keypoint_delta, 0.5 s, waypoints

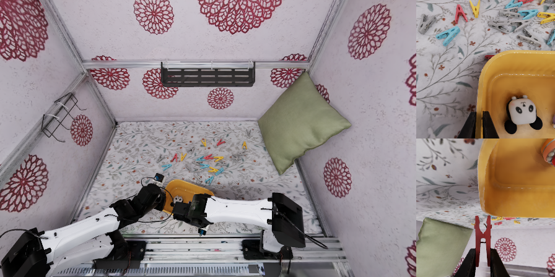R 18 748 295, 23 74 64, -94 0 34, 15. L -216 813 346, 23 72 65, 94 0 -33, 7. Camera 883, 0 77 64, 100 0 0

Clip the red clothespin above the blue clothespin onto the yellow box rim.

R496508500500501497510502495 L500500500496500502504500499
